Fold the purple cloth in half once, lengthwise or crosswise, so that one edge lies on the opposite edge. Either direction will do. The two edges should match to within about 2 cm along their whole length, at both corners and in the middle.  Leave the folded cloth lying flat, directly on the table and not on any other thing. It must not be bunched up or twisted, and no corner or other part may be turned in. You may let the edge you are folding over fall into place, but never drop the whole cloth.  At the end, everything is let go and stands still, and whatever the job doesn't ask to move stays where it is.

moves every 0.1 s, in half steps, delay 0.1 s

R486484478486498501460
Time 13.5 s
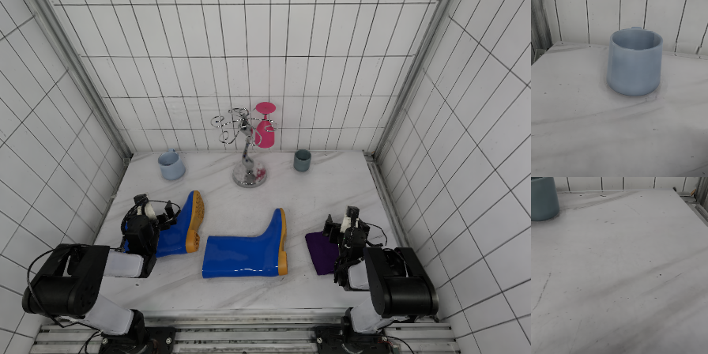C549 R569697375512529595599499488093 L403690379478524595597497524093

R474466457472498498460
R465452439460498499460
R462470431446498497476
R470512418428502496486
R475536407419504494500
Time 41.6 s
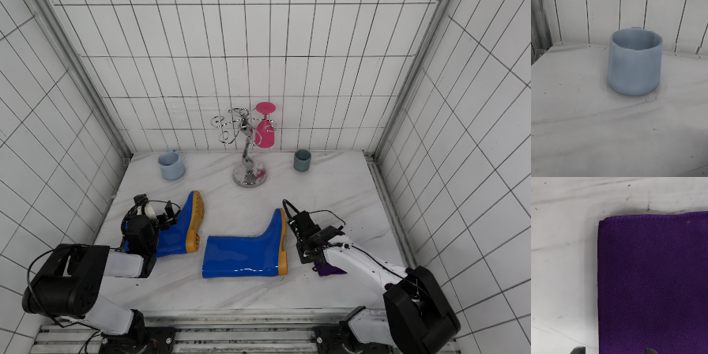C549 R542698347512591541596479519029 L403690379478524595597497524093

R533390439485496516500
R532392435482494516500
R520428446484494512500
R508466460485492506500
R502498469485492503500
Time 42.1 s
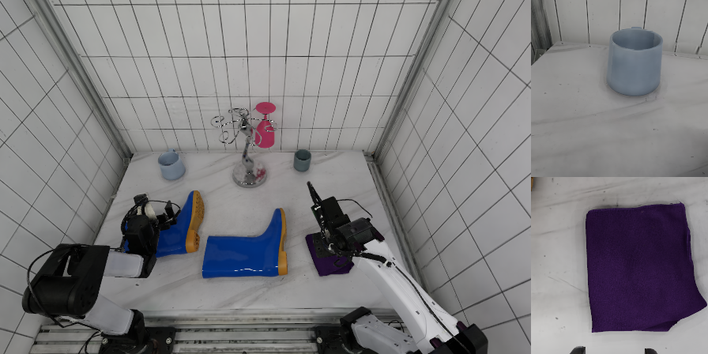C549 R548680341504592539598488518029 L403690379478524595597497524093

R498500480488494504500
R496496488494494505500
R497496492495496504500
R496494495498496504500
R498494497
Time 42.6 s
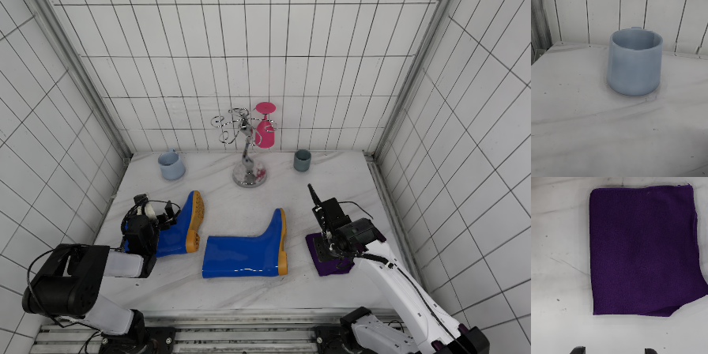C549 R548680338504594535597488521029 L403690379478524595597497524093

R498494497
R498494497
R496494498
R495494496
R496494498
R496494498
R496494498
R498494497
R498494497
R498494497
R498494497
R498494497
R497494500
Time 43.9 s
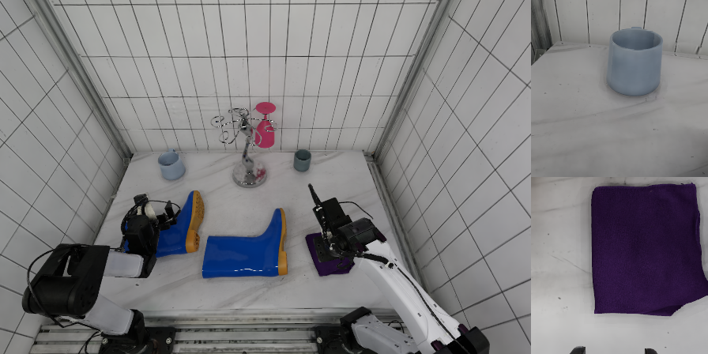C549 R548681338503594534597489522029 L403690379478524595597497524093

R497492500
R498492501
R500492503
R498492504
R498492504
R498492504
R498492504
R492520513503500493505
R488548521505498486505
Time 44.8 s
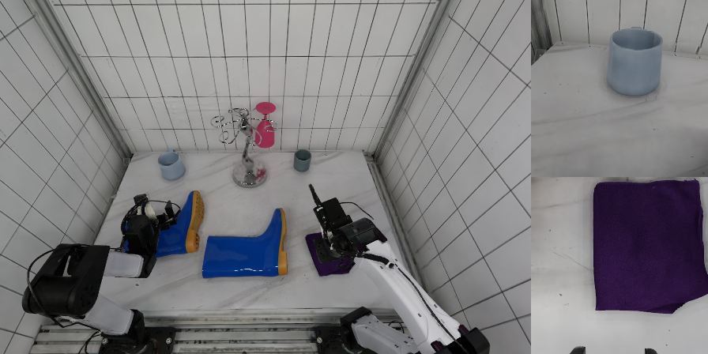C549 R548681337502594533597490522031 L403690379478524595597497524093

R486572528506500481500
R486588532508500477500
R487584539512502476500
R487572544516504478500
R491548539517504485500
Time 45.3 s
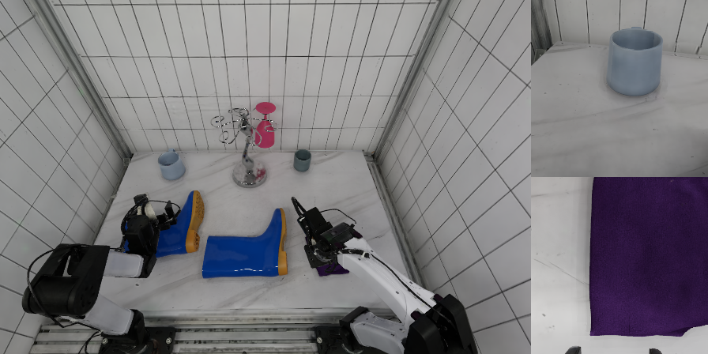C549 R545697340514594532593477527033 L403690379478524595597497524093

R494540536516506488500
R495534531516504488500
R495540524512504486500
R497536520509504489500
R498530518510504490500
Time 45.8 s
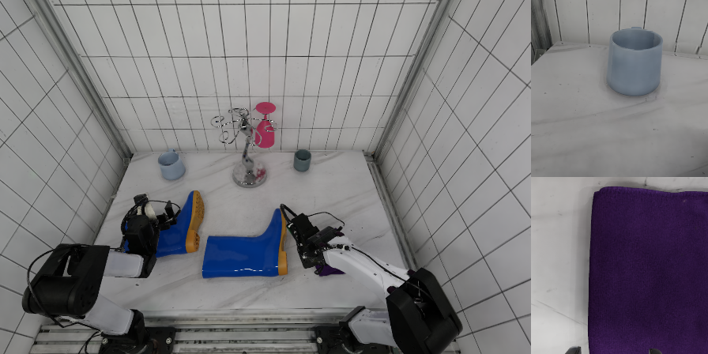C549 R543704344520591536592470526033 L403690379478524595597497524093

R499524516509504491500
R501524512509502491500
R501524509506502491500
R503524508506502491500
R502522506506502491500
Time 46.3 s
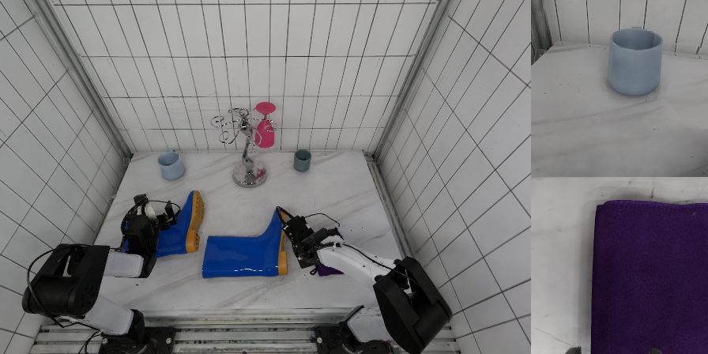C549 R542708346522590538591467525033 L403690379478524595597497524093

R505516504504502492500
R506512501505504494500
R506508501504504495500
R507508500504504495500
R508510497503502493500
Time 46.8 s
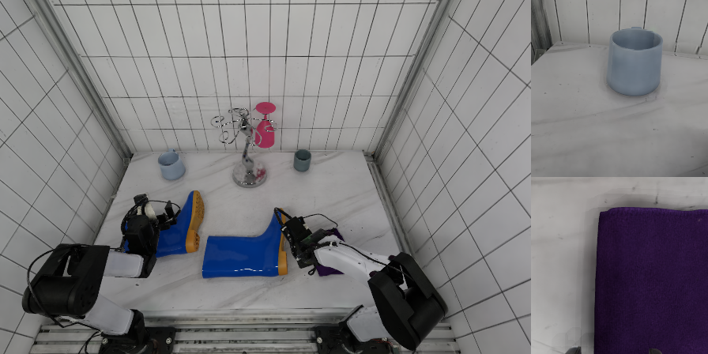C549 R542709347523589539591466525033 L403690379478524595597497524093

R508510497503502493500
R508510497503502493500
R508508497501502494500
R508508497501502494500
R508508497501502494500
R508508497501502494500
R508508497501502494500
R506508498501502494500
R504506499
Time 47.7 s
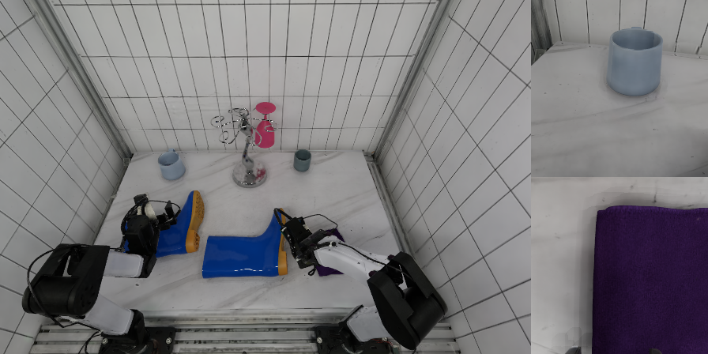C549 R542710347524589539590464525033 L403690379478524595597497524093

hold
hold
hold
hold
R500506497
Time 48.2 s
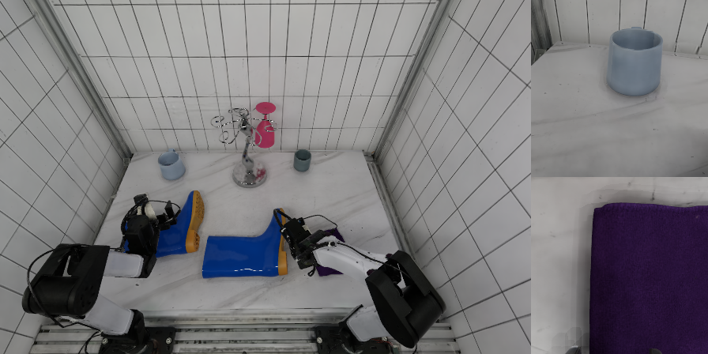C549 R543710347525588540590463524033 L403690379478524595597497524093

R498512494
R498512494
R499512498
R498512501
R498516504
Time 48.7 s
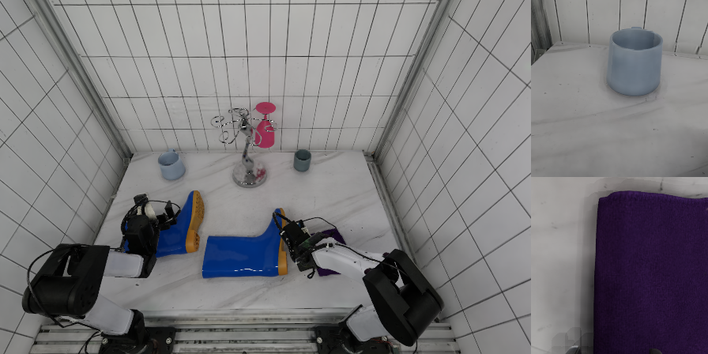C549 R543712346526588539590463524033 L403690379478524595597497524093

R500516503
R498516504
R498516504
R497516502
R498520501
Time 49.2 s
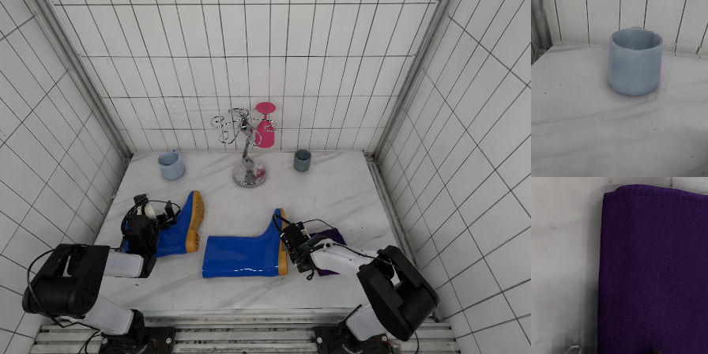C549 R543715346526588540590462524033 L403690379478524595597497524093

R500500500500500500500
R500500500500500500500
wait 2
R499494496
R500486493496500501500
R500486493
R498486497
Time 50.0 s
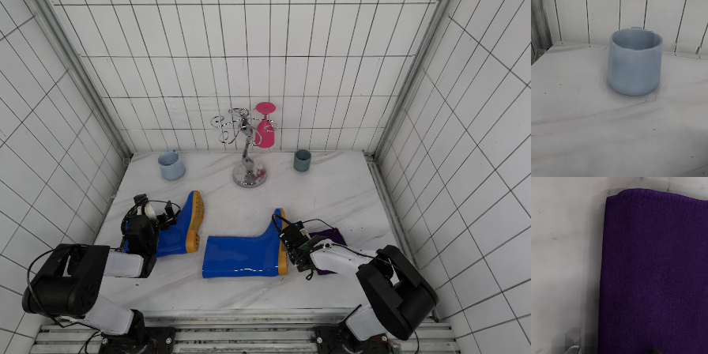C549 R543715347527587541589462523033 L403690379478524595597497524093

R494486499
R494486502
R492486503
R492486503
R492486503
R492486503
R492486503
R492486503
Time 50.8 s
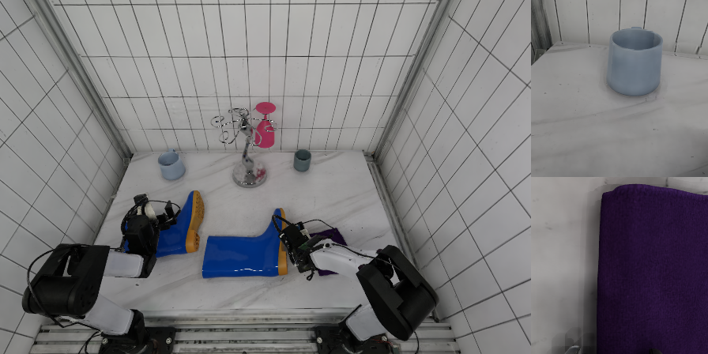C549 R543715346528587540589461523033 L403690379478524595597497524093

R492488503
R492492503
R494496502
R496498501
R495498504
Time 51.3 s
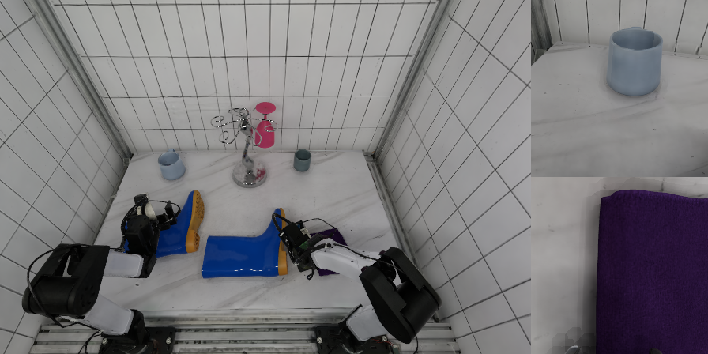C549 R543713346527587540589462523033 L403690379478524595597497524093

R495498504
R495498504
R495498504
R495498504
R495498504
R495498504
R497500502
hold
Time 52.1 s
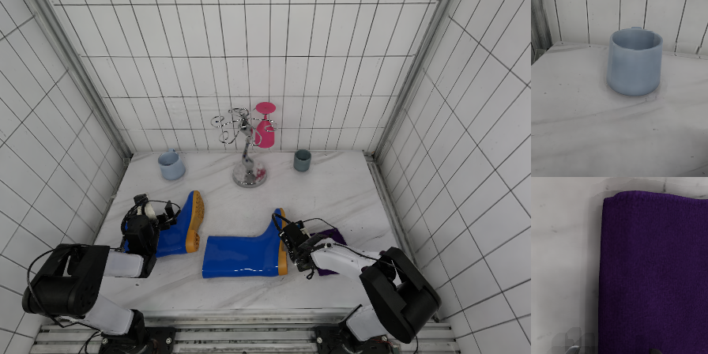C549 R542713346526588540590462524033 L403690379478524595597497524093

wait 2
R500500500500500500466
R500500500500500500466
R500500500500500500487
R500500500500500500492
R500500500500500500492
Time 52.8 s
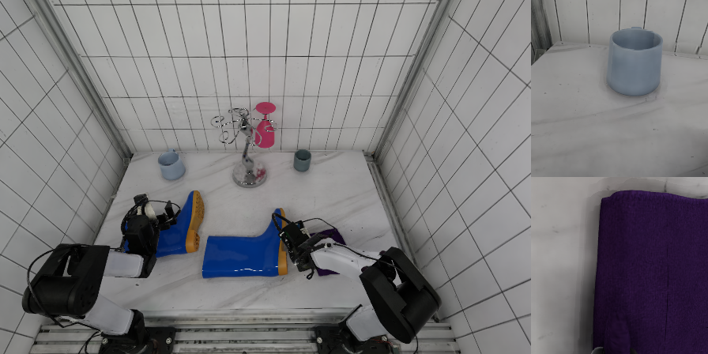C549 R542713346526588540590462524009 L403690379478524595597497524093

R500500500500500500492
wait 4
R515472504496500515492
R530446508493500527492
R543430511490500541492
R543434508487494544492
R540456501481486546492
R540470498478482548492
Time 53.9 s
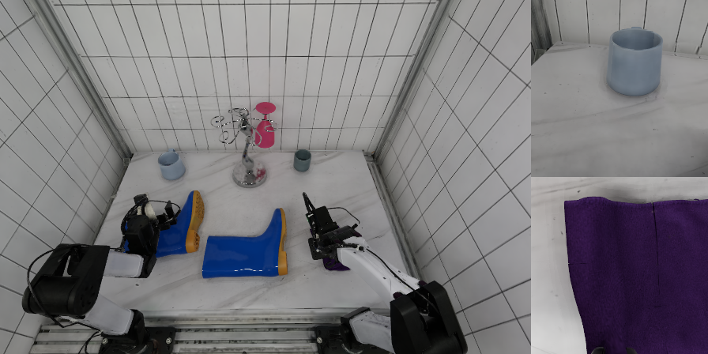C549 R551701350510592539597483516009 L403690379478524595597497524093

R539488499480480551492
R536498501483478555492
R522516504485476558492
R512524503486476559492
R502520503492478560492
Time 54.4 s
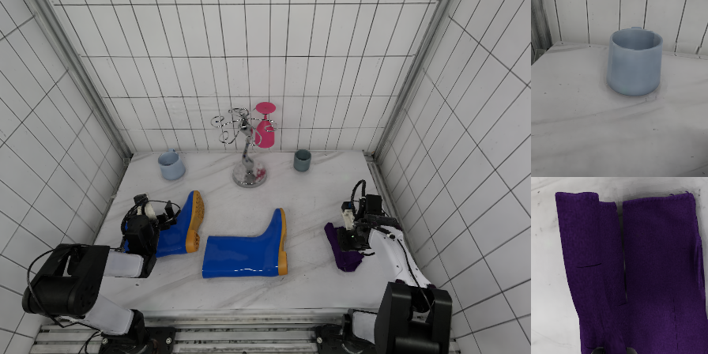C549 R566700352479594527597518515008 L403690379478524595597497524093

R499510506495480561492
R499496506496482560492
R500486507495486561492
R502484503495488561492
R504486499495490561492
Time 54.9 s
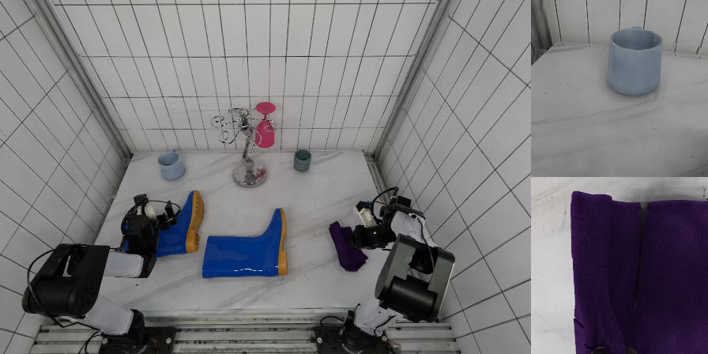C549 R572701355449583522586548516008 L403690379478524595597497524093

R503494493492490557492
R499496491494492554492
R490496490496494542492
R489496491496496535492
R489496491497496530492
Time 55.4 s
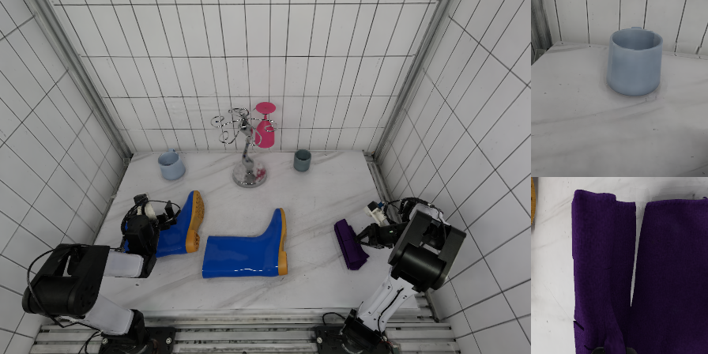C549 R576703356432571517573566517008 L403690379478524595597497524093

R494502495496498528492
R493504493496500525492
R493506493497500517492
R493506493499500508492
R493506493499502506492
